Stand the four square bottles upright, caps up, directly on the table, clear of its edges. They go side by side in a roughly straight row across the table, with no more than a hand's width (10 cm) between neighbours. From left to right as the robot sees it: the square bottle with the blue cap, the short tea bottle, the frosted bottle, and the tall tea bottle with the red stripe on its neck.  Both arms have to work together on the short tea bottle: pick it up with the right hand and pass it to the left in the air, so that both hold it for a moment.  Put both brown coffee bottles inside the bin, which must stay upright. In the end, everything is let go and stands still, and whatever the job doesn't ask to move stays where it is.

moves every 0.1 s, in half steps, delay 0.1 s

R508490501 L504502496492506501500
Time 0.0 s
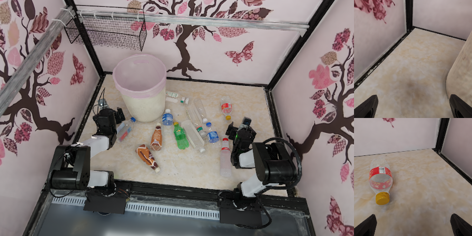C557 R587710373533532589594500465090 L410700389469541586593497535089

R516478502496500500500 L507502491486512504500
R529452505494500503500 L514500484475526507500
R539428510492498505500 L518490480467534510500
R543412509489496505500 L523486473459544511500
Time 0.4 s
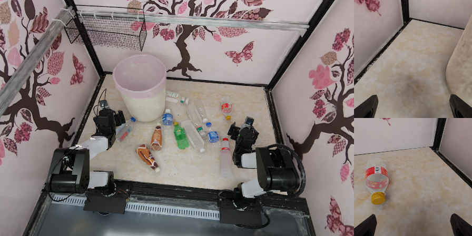C557 R592704372534533588593502463090 L411702386475550583596502528089

R544420499479494506500 L528488465451550512500
R537434486471492507500 L531498450445554510500
R530442477467490510500 L534508440441558509500
R521454473469490510500 L536510430440560507500
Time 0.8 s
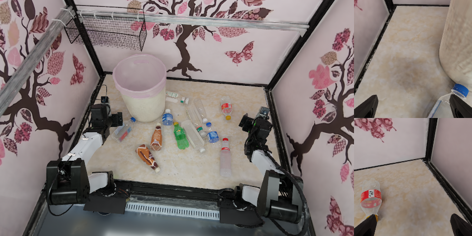C557 R601688372535538586592502461090 L413700382489567573599511504089

R513460472471490509500 L536506422440560505500
R503474475477490509500 L535504418442560502495
R500478480483492506500 L533504416444560500495
R496484486490492503500 L531512420448554500494
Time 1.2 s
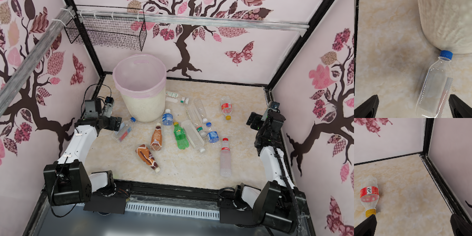C557 R605683369531549581593502463090 L417699373504584554596511475085

R495482494496494500500 L530514424451550497500
R496476500 L526520441461540496500
R498468504506496497500 L519522456471530495500
R499466506508498497500 L515522472483520496500
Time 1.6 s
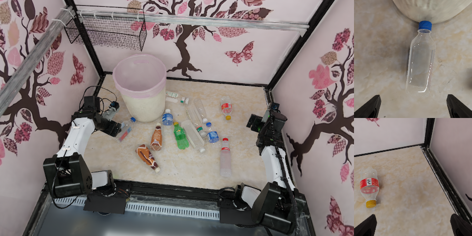C557 R604685367529554579593502464090 L420703364513593534589504454082

R501462506508498497500 L511520487491512495500
R501462506508498497500 L509514493495506494500
R501462508508498497500 L507512493495504494500
R501462508510498497500 L507508493496502496500
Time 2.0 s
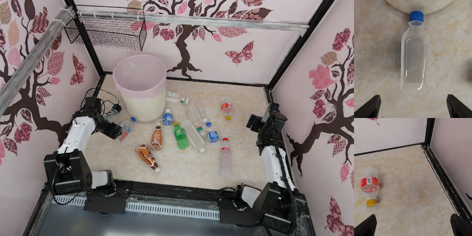C557 R604685367529555579593502464090 L420705363514594531587503451082

R501464508510498497500 L506504495
R501464508510498497500 L506504495
R501464508510498497500 L506504495
R503464508510498497500 L506504495
R503464508510498497500 L506504495
R503466506508498497500 L506504495
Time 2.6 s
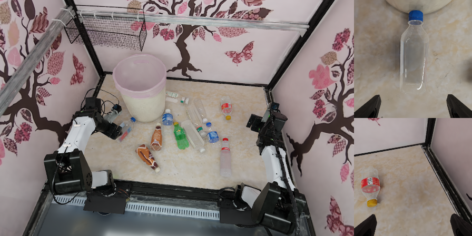C557 R604685367528554579594502465090 L420705363514594531587503451082

R501468506508498495500 L506504495
R503470506508500495500 L506504495
R502472504508500495500 L506504495
R502474504506500497500 L504502496
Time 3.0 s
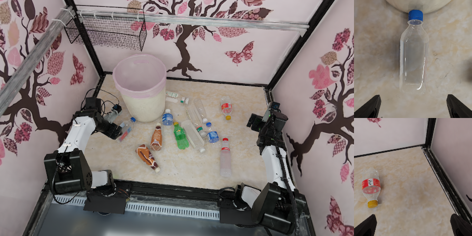C557 R604684368528554579594502465090 L421705363515594530587502451082

R502474504506500497500 L504502496
R502474504506500497500 L504502496
R500474504506500497500 L504502496
R502474504506500497500 L502502496
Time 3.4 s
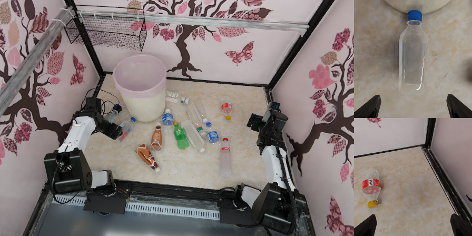C557 R604684368528554580594502465090 L421705363515594530587502450082

R500478504506500497500 L502502496
R500484502 L502502496
R500484502 L502502496
R502484502 L502502496
R500486502 L502502496
R500486502 L502502496
R500486502 L500502496
R500486502 L500502496
R500486502
R502486502
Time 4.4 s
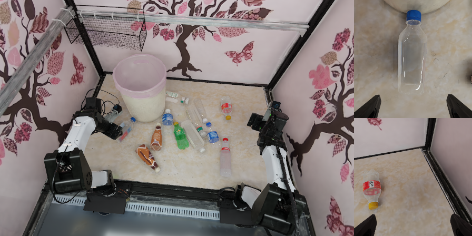C557 R604682368529552580594502465090 L421705363516594530587501450082

R502488502
R502492502
hold
hold
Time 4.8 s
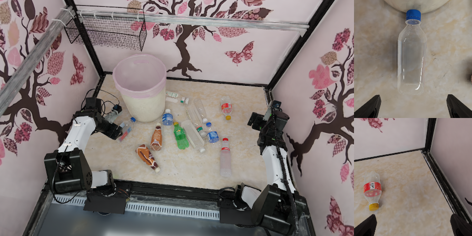C557 R604681368529551581594502465090 L421706362516594529587501450082

hold
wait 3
L498524502500502500500
L496546504
L497566510502504500500
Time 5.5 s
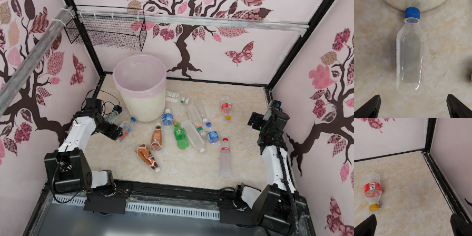C557 R604681368529551581594502465090 L421709361517595527586499449082

L494564521506504501500
L495550531510502501500
L496536537514502502500
L498526534514500502500
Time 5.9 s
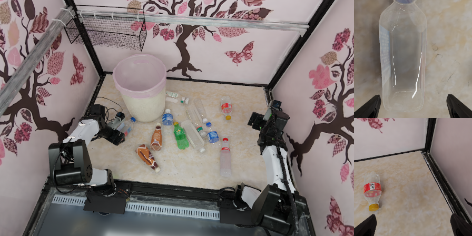C557 R604681368529551581594502465090 L421720361517596524586497448082

L499522530512500501500
L499514526510500501500
L499512524508500501500
L500510522508500501500
